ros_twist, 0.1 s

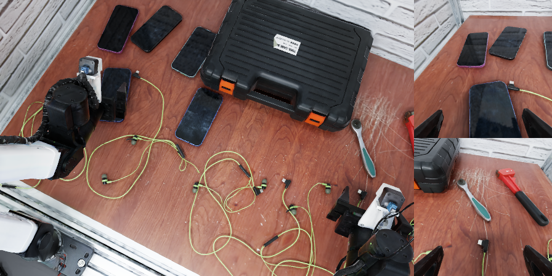R 370 -286 71, 88 -5 -47, 2 -99 13, 95. L 374 369 60, 84 27 -46, 26 -96 -9, 95. Camera 149 1 758, 28 12 -95, 42 -91 1

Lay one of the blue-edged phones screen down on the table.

right_twist: {linear: {x: 0.000, y: 0.000, z: 0.000}, angular: {x: 0.00, y: 0.00, z: 0.00}}
right_gripper: {position: 0.095}
left_twist: {linear: {x: 0.000, y: -0.099, z: 0.090}, angular: {x: -0.08, y: 0.25, z: -0.06}}
left_gripper: {position: 0.095}
